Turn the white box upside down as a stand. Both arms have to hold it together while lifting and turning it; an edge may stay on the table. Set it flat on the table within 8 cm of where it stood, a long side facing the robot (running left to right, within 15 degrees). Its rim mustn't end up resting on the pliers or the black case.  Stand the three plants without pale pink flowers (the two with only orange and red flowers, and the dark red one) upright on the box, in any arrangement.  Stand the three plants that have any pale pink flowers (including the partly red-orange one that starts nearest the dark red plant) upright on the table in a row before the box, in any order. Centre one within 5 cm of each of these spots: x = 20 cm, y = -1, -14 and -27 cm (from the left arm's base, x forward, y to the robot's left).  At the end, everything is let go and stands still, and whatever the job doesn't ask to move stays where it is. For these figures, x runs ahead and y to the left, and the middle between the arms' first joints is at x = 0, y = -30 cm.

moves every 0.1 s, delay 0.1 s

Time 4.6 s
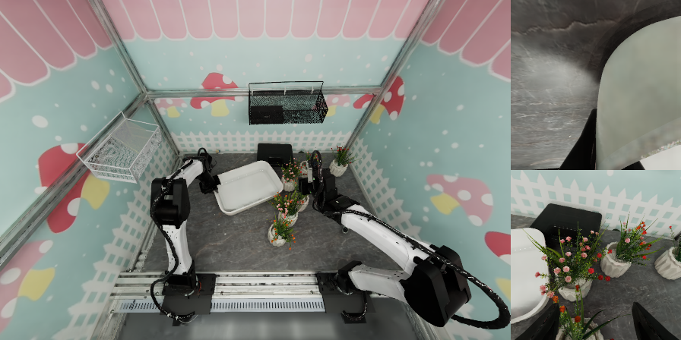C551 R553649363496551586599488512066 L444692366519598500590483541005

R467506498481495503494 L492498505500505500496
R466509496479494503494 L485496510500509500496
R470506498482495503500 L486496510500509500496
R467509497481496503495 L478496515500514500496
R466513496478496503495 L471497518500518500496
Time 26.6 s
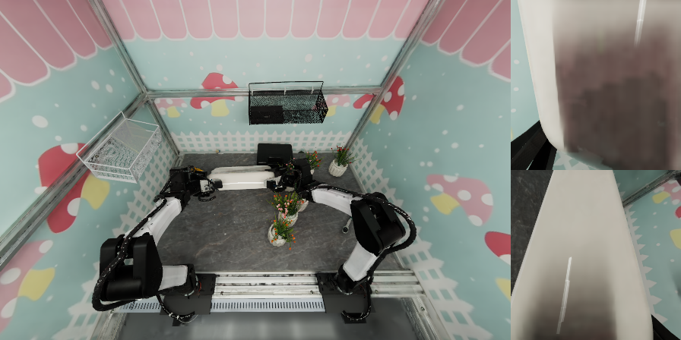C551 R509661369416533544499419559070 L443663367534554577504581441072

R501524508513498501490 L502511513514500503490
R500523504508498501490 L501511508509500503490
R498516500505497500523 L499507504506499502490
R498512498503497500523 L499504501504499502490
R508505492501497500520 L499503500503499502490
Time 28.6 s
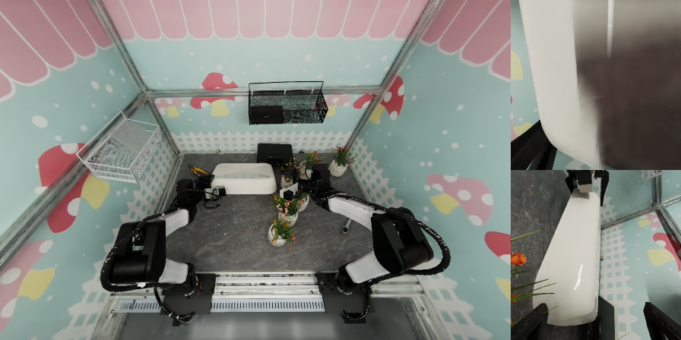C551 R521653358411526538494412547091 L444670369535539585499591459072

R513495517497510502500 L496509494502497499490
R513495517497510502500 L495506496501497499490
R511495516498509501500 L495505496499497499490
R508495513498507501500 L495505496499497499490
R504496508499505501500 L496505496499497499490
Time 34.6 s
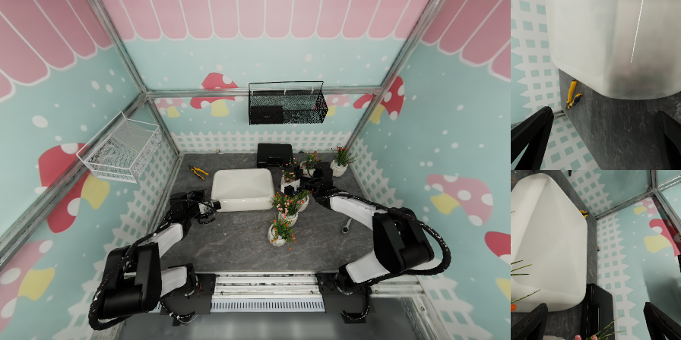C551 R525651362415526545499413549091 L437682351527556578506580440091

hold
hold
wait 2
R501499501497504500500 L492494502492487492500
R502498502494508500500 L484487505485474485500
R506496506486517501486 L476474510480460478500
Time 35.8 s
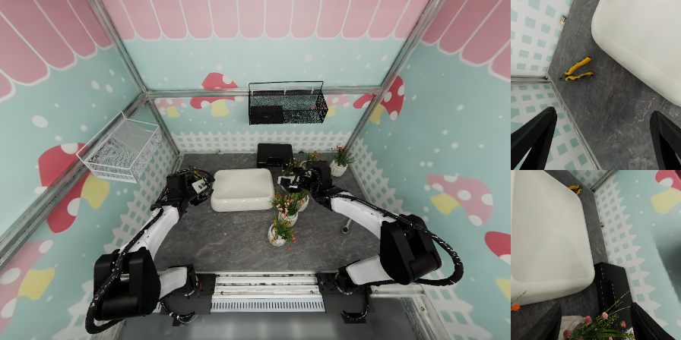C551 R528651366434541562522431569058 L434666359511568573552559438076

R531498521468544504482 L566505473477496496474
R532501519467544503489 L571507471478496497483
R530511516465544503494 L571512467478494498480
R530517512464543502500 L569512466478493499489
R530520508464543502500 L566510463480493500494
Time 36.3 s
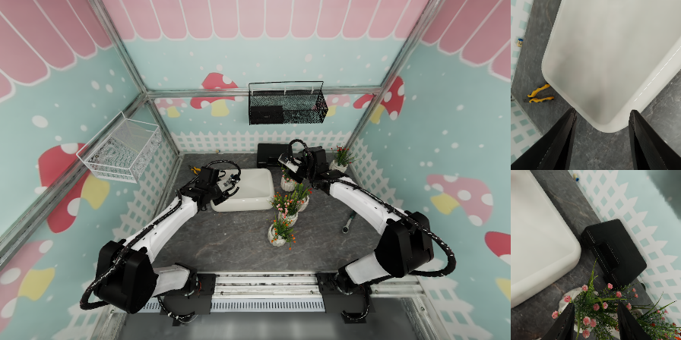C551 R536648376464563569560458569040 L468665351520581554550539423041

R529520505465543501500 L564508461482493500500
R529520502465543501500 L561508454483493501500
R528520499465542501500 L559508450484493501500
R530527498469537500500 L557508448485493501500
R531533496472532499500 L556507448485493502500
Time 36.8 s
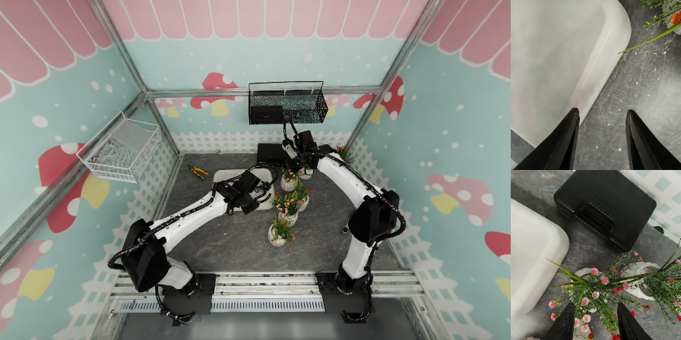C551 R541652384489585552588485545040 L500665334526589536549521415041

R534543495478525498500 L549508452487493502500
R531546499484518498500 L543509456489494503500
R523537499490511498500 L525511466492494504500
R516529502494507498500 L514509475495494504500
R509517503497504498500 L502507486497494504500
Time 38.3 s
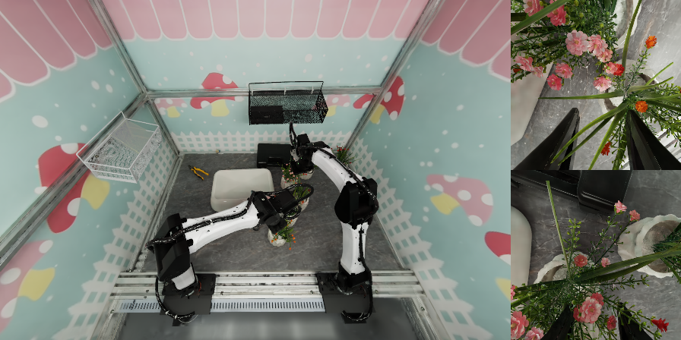C551 R552669385500594534597491524040 L519668317522594526553510416041

hold
hold
hold
hold
hold
hold
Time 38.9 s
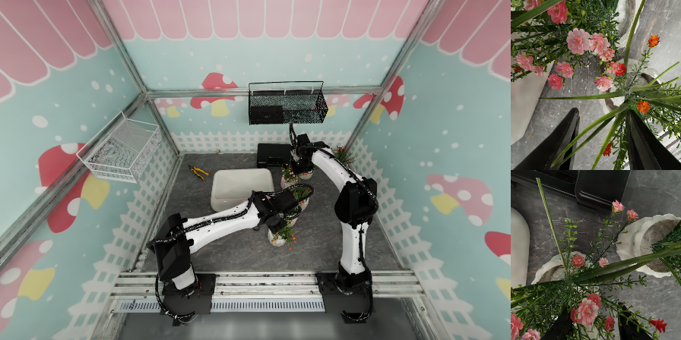C551 R553669385501594534597491524040 L519668317522594526553511416041

hold
R500507500 L500507500
R500514500 L500515500
R500527500 L500528500
R499532502 L499540500
R498532505 L500543500
R497528508504499501500 L502539501
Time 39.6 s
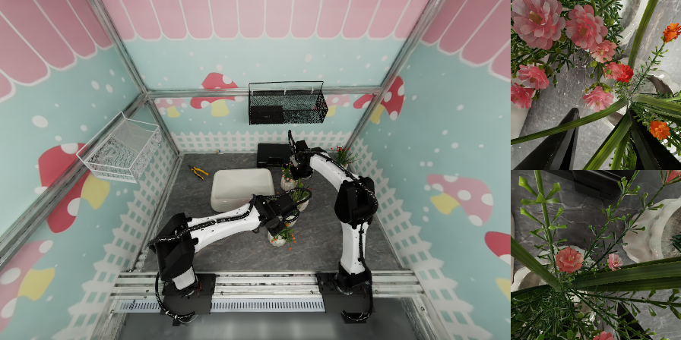C551 R554681383502596529596490525040 L518678317520595525553511416041

R497519510505499501500 L504527502501500497500
R497512509504499501500 L505517503501500496500
R498507505 L504509503501500497500
R499505502 L502505502
R499505501500500500460 L499506500500500499460
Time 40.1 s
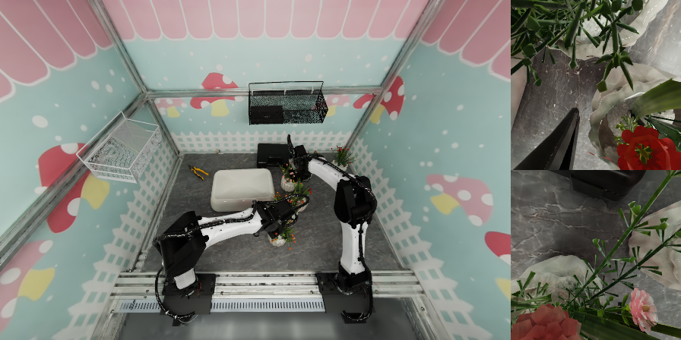C551 R553685385501594534596490524040 L519684317522594526553511416041

R499505500500500500460 L498506499499500500460
R499505499500499500481 L497506499499500500481
R498505499499499501488 L497507498499500500489
R498505499499499501487 L497507497498500500489
R498505499499499501487 L497507497498500500489
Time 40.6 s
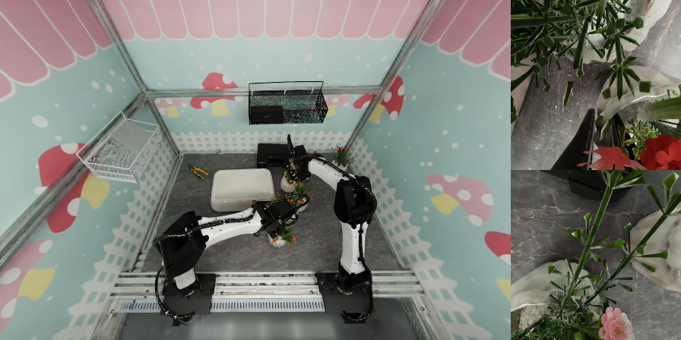C551 R553685385502594534597489524013 L520684318522594527553511416012

R498496499 L497498498
R498487499 L498489497
R498468499 L497470497
R499448499 L499451499
R498430501 L502436500
R498419502503499501490 L501429499500500496490
R499431498 L496440497
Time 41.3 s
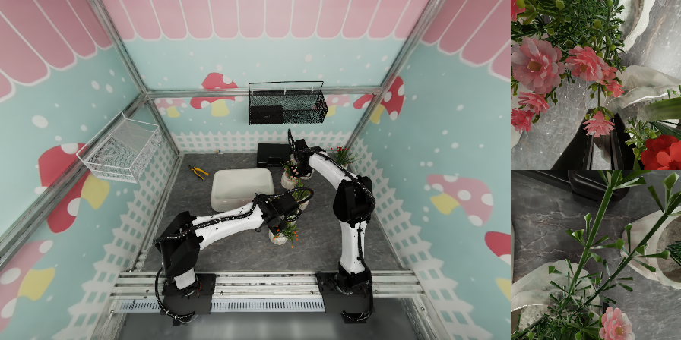C551 R553671387502594534597490524014 L521670319521594526553512416012

R501449492 L492451494
R503473488497499499490 L491469493
R502485489497499499490 L492479494
R501487492 L495484496
R500485497 L498484498501501496490
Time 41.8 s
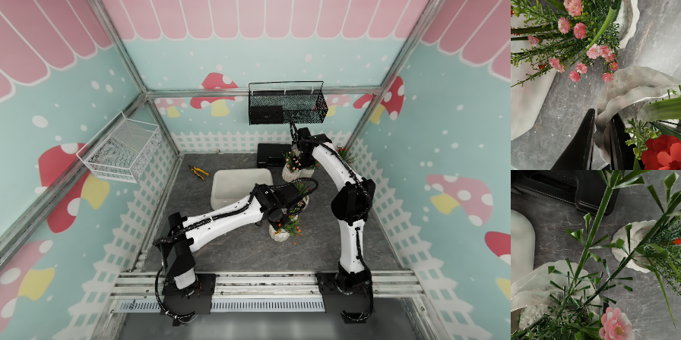C551 R553662386502595531597490524014 L519662318518595525553512416012

R499482499503499501490 L501483499501501495490
R499481501504499501490 L502483500502501494490
R499482501504499501490 L502483500502501494490
R499484502504500501490 L502486500502500495490
R499488500 L502492501501500497490
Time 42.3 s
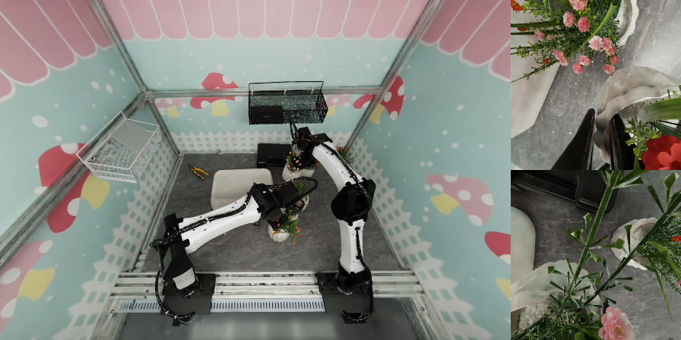C551 R553661386502595532596490525014 L518658317521594526553511416012

R500490499 L503499501
R500492499 L503503501
R500492500 L502503501
R500493499 L502503501
R500493500 L502503501
R500494500 L502503501
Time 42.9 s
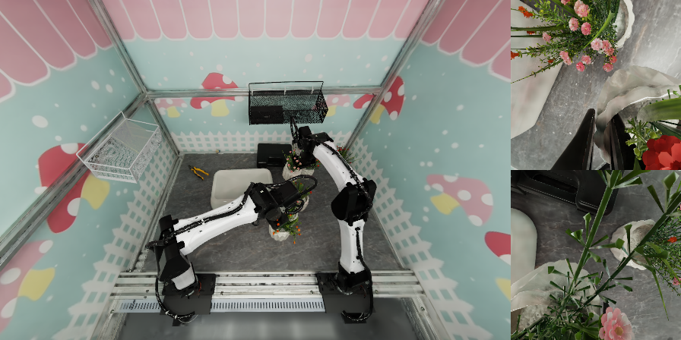C551 R553659385502594533596490524014 L519657317522594526553511416012

L501503501
L501503501
R500502500 L501503501
R500502500 L501503501
R500502500 L500503500
hold
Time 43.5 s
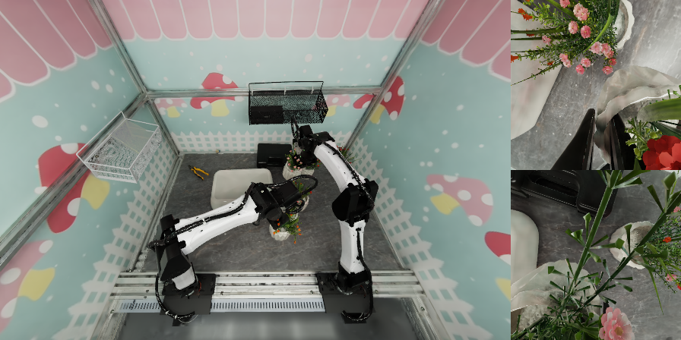C551 R553658385502594534596490524014 L519657318522594526553511416012

R500502500
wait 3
L491499500500497500490
L483497501500493500490
L462495508500487500490
L444492516500481500490
L428489531501477499490
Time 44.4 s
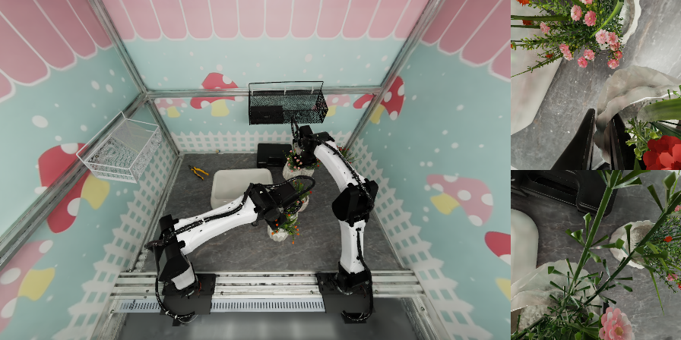C551 R553658385502594533596490524014 L512658319519595526560510420012

L422489540501476499490
L421495544501477501490
L423499543500480502490
R495498498500496500490 L434501546499482502490
R491497495500492500490 L443501551499484501490
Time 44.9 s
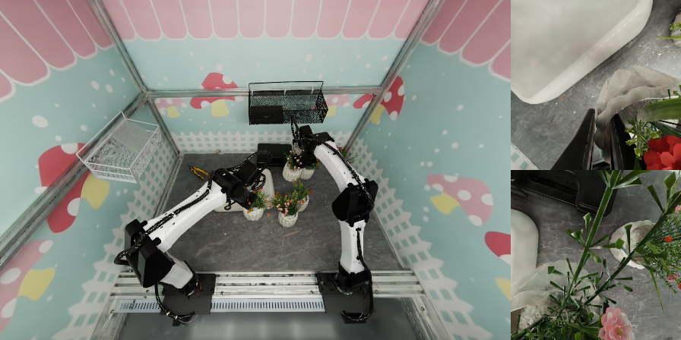C551 R553658385502594534596490524014 L482655340510594533584510446012

R477495483500486500490 L459500562499485501490
R463493473500480500490 L471501572499486500490
R443492460500476501490 L478503575499486500490
R430491455501475502490 L478504573499486500490
R427495452501476502490 L481505563498488501490
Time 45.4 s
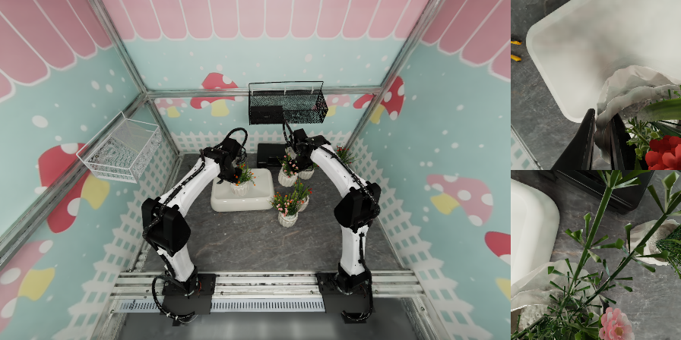C551 R540657374496594533589489543014 L469656371502593536594511466012

R429498452500477502490 L483507555497490501490
R432501453500479501490 L488512534496493501490
R434502453500480501490 L491516519495495501490
R434503452500481501490 L493519501494497501490
R434504452500482501490 L495519497496498501490
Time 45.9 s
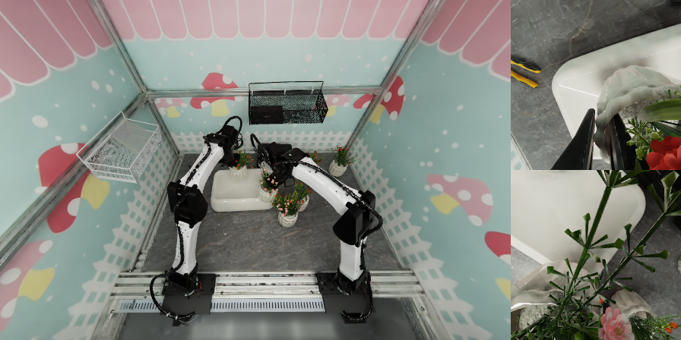C551 R511657353485594530572490568014 L466660389499593536596511474012

R435506452500483501490 L495518496497498501490
R435508454500484500490 L496517496
R435513457500485500490 L496507499
R436519461500486499490 L497504500
R447534467499489497490 L496504497500498500529
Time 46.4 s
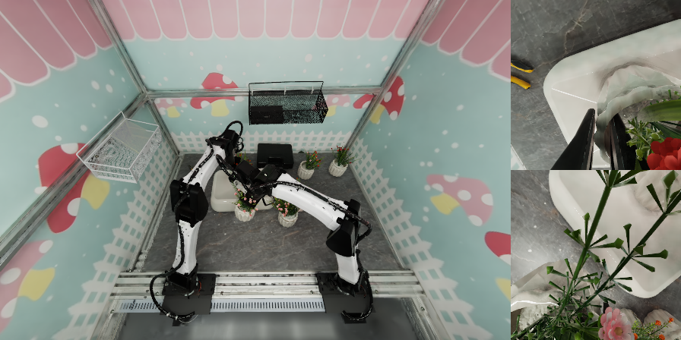C551 R485656332475593526553491584014 L466665389499594534596511474012

R456543474499492497490 L496503497500498500529
R468549483499496497490 L495503496499498500523
R476553490500498498490 L495502494
R483553495 L494501493
R486549497 L494502492
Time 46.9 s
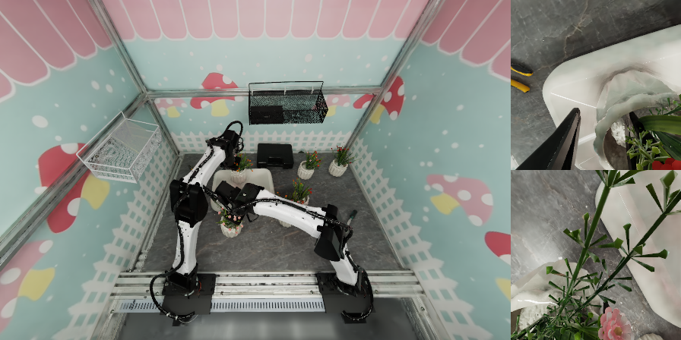C551 R473670323475594523546491588014 L466666390499594535596510475039

R488541500 L494501492
R490536501 L495499494
R492533502 L497498496
R494532501 L498499497
R495529501 L499499498
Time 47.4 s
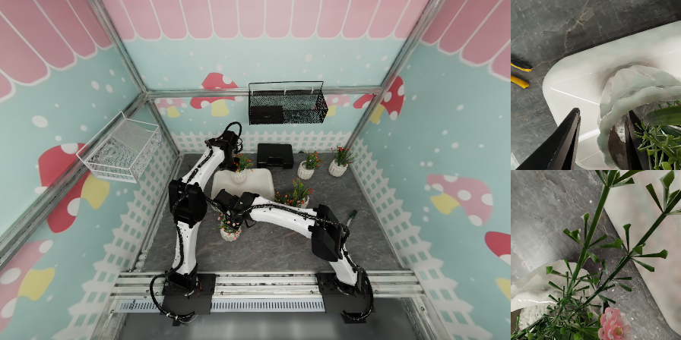C551 R471678323474593524547491588014 L465667388499594534596510476039

R497526500
R497522500499499497527
R498520499499499497527
R499520499499499496522 L501498501
R501521498498499495500 L501498501
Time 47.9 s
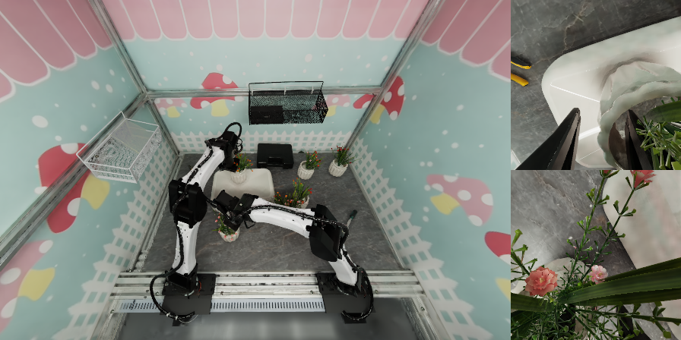C551 R470679324471593525547491588039 L464667388498594533596510476039

R503522497498499494500 L501498501
R503521497498499495500 L501498501
R502516497499499496500 L501498501
R502508498 L501498501
R502503498 L501498501
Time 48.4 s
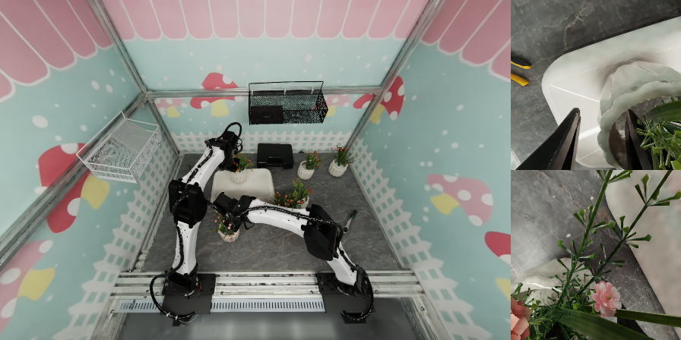C551 R470684323474594523546491588039 L464667388498594533596510476039

R502502499 L501499501
R502502500
R502501500
hold
hold
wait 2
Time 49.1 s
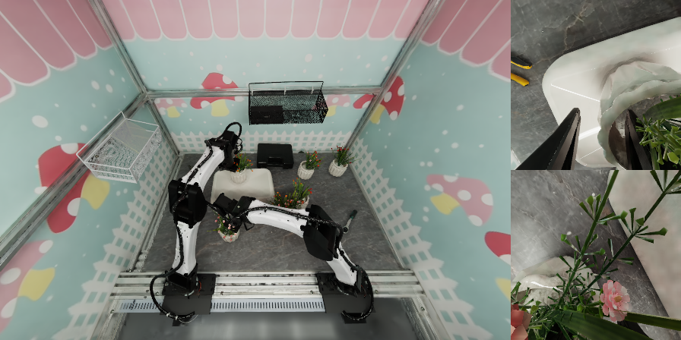C551 R470685323475594523546490588039 L465666388498594533596510476039

hold
R499489501501500502500 L500490501503500500500
R499479501502500504500 L500480500505500499500
R498462501503500507500 L500464498508501498500
R497446501505500510500 L499453496510501497500
R498430501506501513500 L499448494511501497500
R498422501507500515500 L499447493511500498500
R504432505505505512500 L499467494506500499500
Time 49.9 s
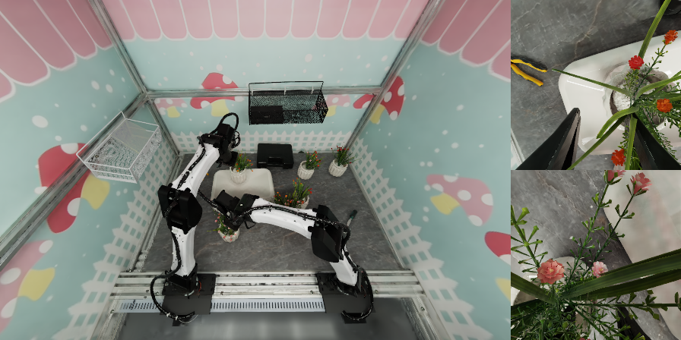C551 R470673323468591527547490588039 L464648387503588547597509477039

R510445509504509508500 L499488495
R528455521501518504500 L498505497
R546459532499525502500 L499513497496500502500
R564463545499531502500 L499512498496500502500
R575465554500533503500 L499512499497500502500
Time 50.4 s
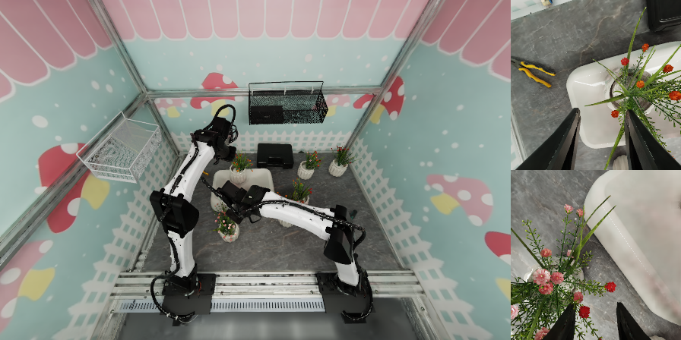C551 R479662330472590533561490578039 L464641386504586551597509478039

R580471554500533503500 L499512499497500502500
R581480551499531502500 L499511499497500502500
R579486548499530501500 L499509500
R578488547499530501500 L499508501
R577488547499528501500 L499507501
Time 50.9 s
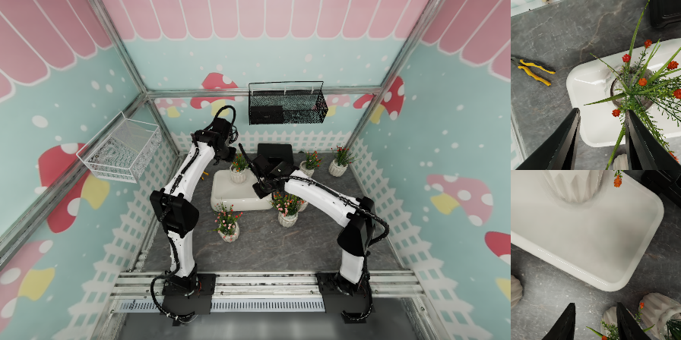C551 R510657354487590541588491547039 L464642386503587550597510478039

R577487547500527502500 L500506501
R576487547500526502500 L506501497498503501500
R573488549501524502500 L512494492498506501500
R571493551500523501500 L529486481498512502500
R572501550498522500500 L546479472498518501500
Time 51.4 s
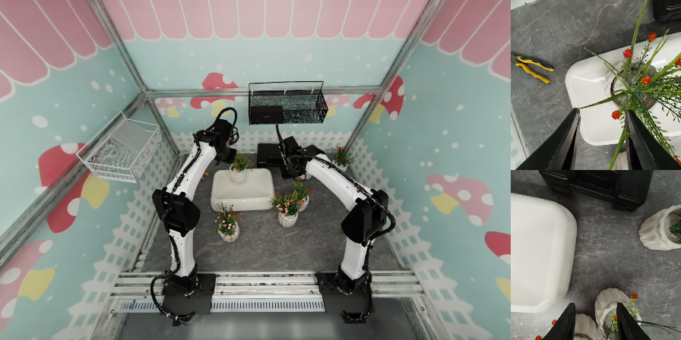C551 R541655375501590543599492514039 L466644384502589546596511474039

R572503548497522500500 L561481461497522502500
R573502547497522500500 L568487453496524502500
R568505542498520500500 L570495449494523503500
R564511537497519500500 L569498449494522502500
R551524525496514500500 L568500451495521502500
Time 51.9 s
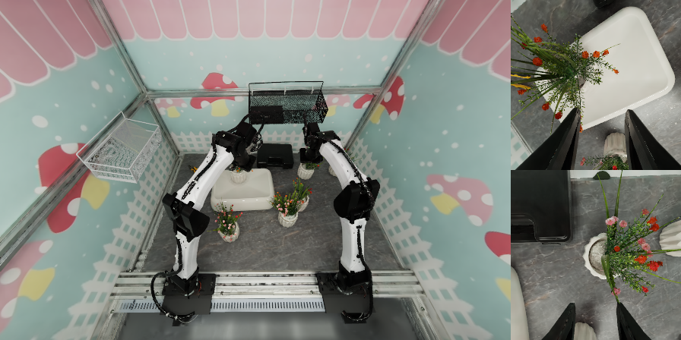C551 R569658397513591540599492487039 L493640367512591540584513447039

R540532518497511500500 L566505451495520502500
R526530507496508500500 L565510452495518502500
R517522509500506501500 L564513453495517502500
R508511510502504501500 L555519459496514501500
R506505508503503501500 L546525465496511500500
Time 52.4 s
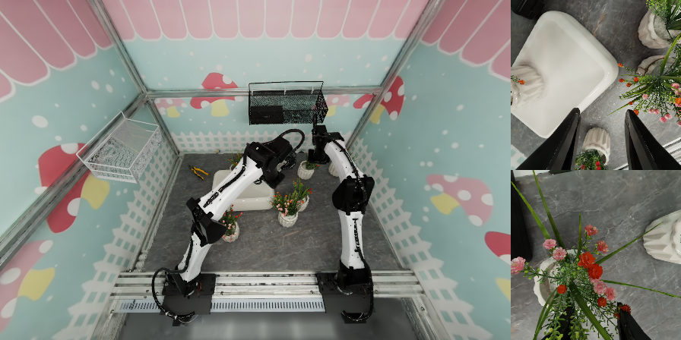C551 R580669401517593534597490478039 L520645348518593531566513426039

R504500506503502501500 L531535475497506499500
R503500505502502501500 L526540486499503497500
R503498503 L522538492501501495500
R503497504502502501500 L524524496504501490500
R503497503 L524505499507501488500
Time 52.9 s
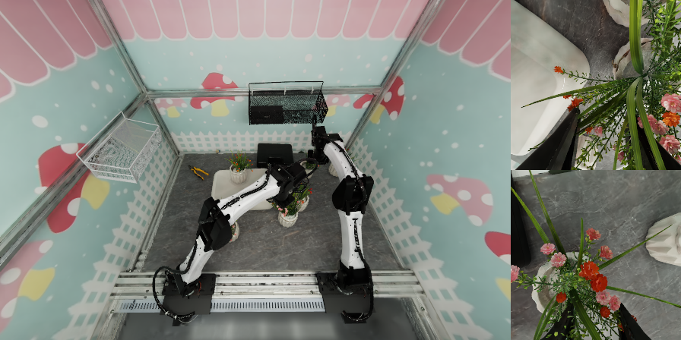C551 R580670402517592534597490478039 L527671339509597522560512421039

R503497503 L522494500507500488500
R502497503 L519483503506500488500
R501498502 L514478503505500490500
R499498501 L509477502504500492500
R499501500 L506477500503500493500
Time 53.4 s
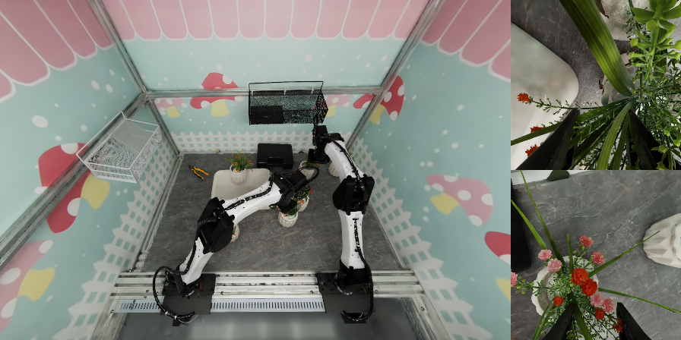C551 R581669403517592536597491476039 L531675339514596525560511420039

L505478499503500494500
L505478499503500494500
L504481499502500494500
L503488499501500496500
L502498498
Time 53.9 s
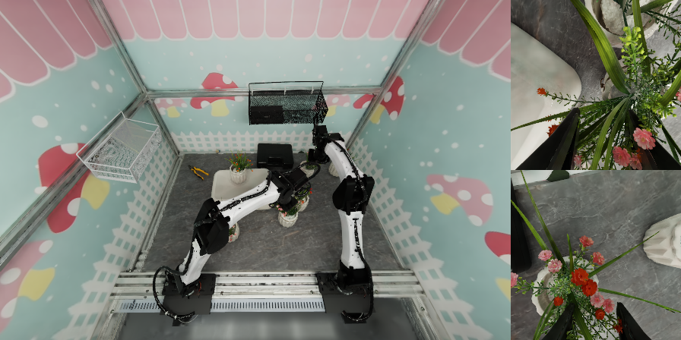C551 R581669403517592536597491476039 L532668340520594528561511421039

L501504498
L501505498
L501504499
L500504500
L500504500
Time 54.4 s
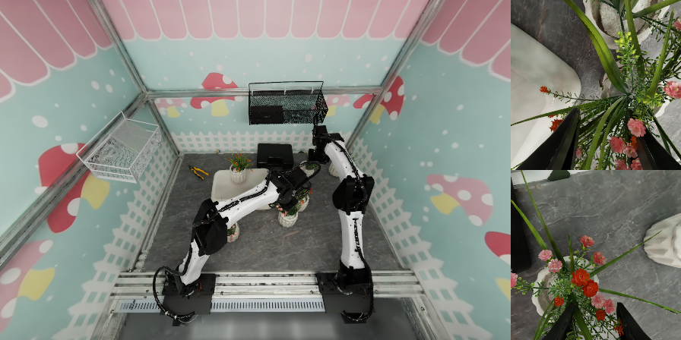C551 R581669403517592536597491476039 L532668339520594528561510421039

L500504500
L500504500
L500504500
L500503500
R500507500 L500511500
R500514500 L500518500
R500527499 L500530500
R500533499 L501537501
R499527502503500500500 L503536503
R499514507507500500500 L505533504
R499503507507500500500 L507523505502500497500
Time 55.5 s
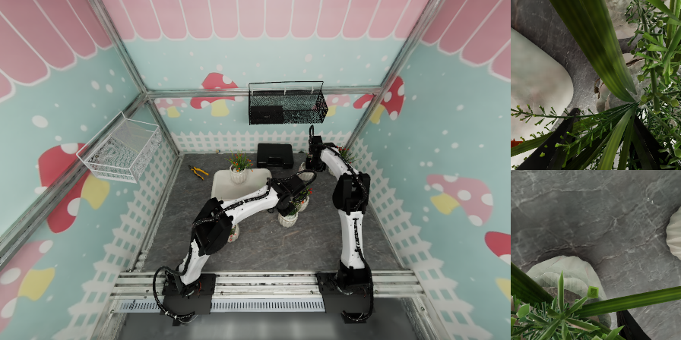C551 R581685401517593532597490477039 L530682338518595526560511421039

R500505504505500500500 L507517505502500497500
R500505502 L506509505
R500505498 L503506503
R500505496499500500461 L502504502501499500460
R500505494498500500461 L501505501500499500460
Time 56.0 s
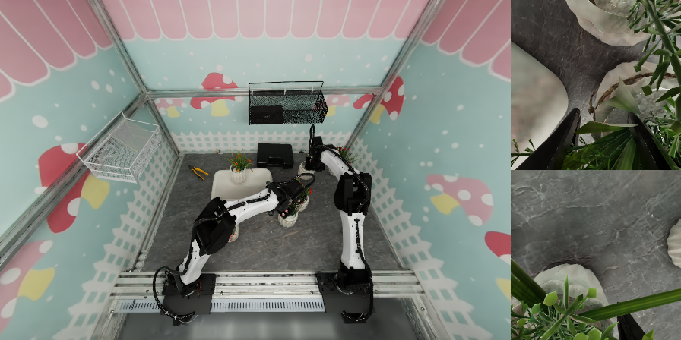C551 R582685404518591537597491476018 L532685339520594528560510421019

R500505494498500500482 L500505501500500501482
R499505494498500500487 L500505500500500501488
R500505494498500500487 L499505500500500501488
R500505495498500500487 L499505500500500501488
R500497495 L500496500
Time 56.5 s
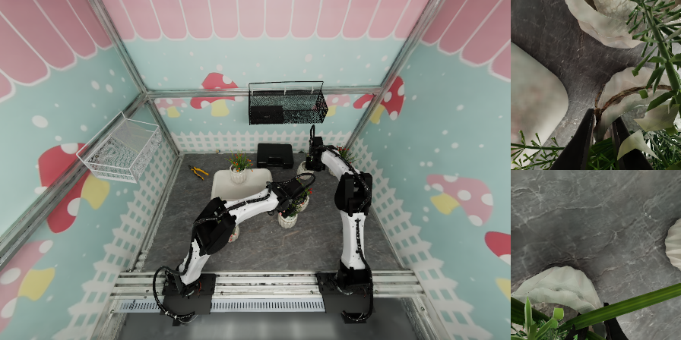C551 R582685404518591538597491476014 L532684339520594528561510421013

R500489495 L500487500
R500471495 L500468500
R500453496 L499449500
R500449503 L500439500
R500452507505500500490 L501438501502500497490
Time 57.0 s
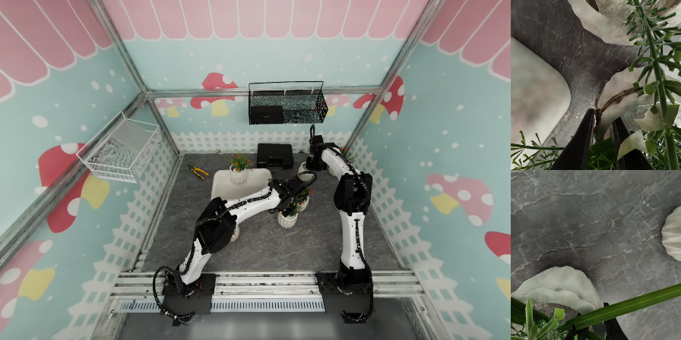C551 R582679401517593532597490477014 L532678340518595526560511421013

R500465505504500500490 L498449499
R500475504 L495460497
R500478506504500500490 L495466497
R500479507505500500490 L497472498
R500478509506500500490 L498474499
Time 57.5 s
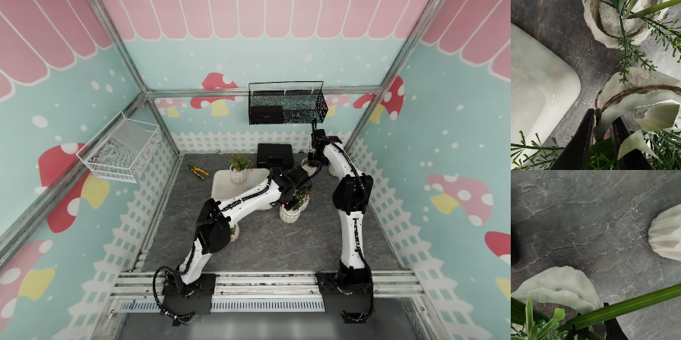C551 R582675400517594530597489477014 L532667339518595526561511421013

R500478511507500500490 L499474500
R500479512508500500490 L501472501502500497490
R500480511508500500490 L502470502502500497490
R499480511508500500490 L501470501502500497490
R500481511508500500490 L500472500502500497490
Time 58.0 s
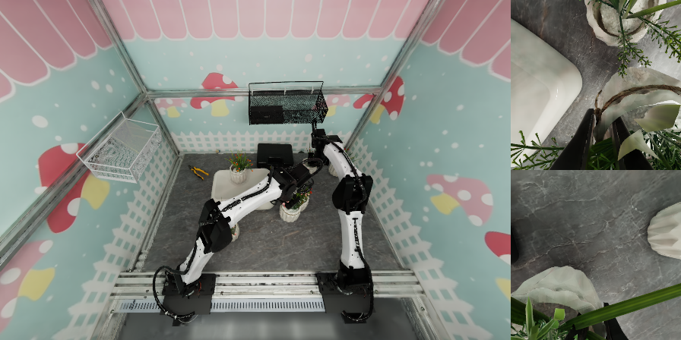C551 R581674400517594530597489477014 L532664340517595526561511421013

R500482511507500500490 L498477499502500497490
R500485509506500500490 L498479500502500497490
R500489506504500500490 L500480501503500497490
R501497501 L500480501503500497490
L501480501503500496490
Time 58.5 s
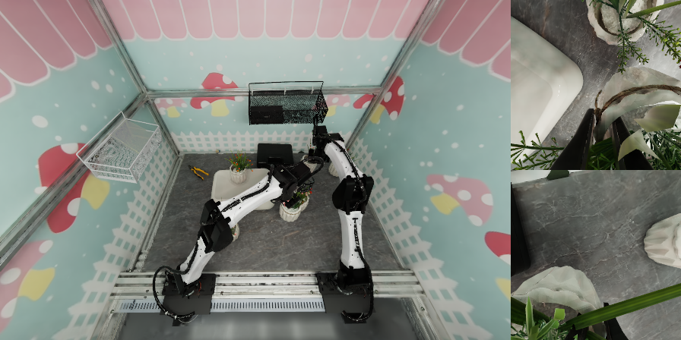C551 R581670403517592535597491476014 L532663339516595525561511421013

L501479501503501496490
L502481501503501496490
L501482501503500496490
L500486501502500497490
L499488500
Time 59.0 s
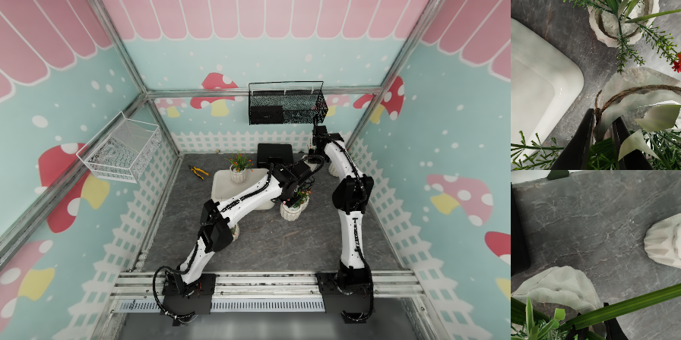C551 R581670403517592535597491476014 L532661340517595526561511421013

L499488500
L499490500
R500497500 L500492500
R500497500 L500497500
R500497500
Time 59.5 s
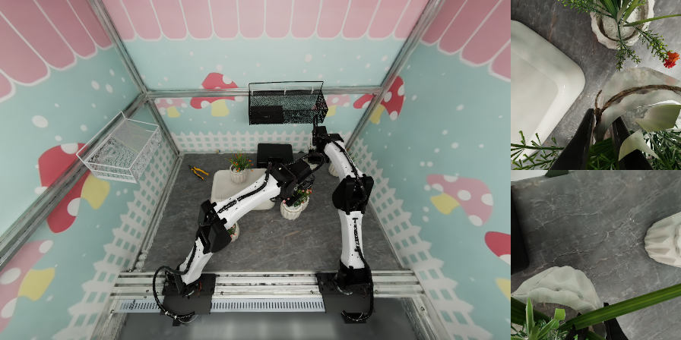C551 R581670403517592535597491476014 L532657339520594528561510421013

R500497500 L500503500
R500497500 L500503500
R500497500 L500503500
R500497500 L500503500
R500497500 L500503500
R500497500 L500503500
R500497500 L500503500
R500497500 L500503500
R496491498501498500490 L495494502500498501490
R492485496500496500490 L491486504500497501490
R482474490500490500490 L477469507500491501490
R471467483500485500490 L467458510499487500490
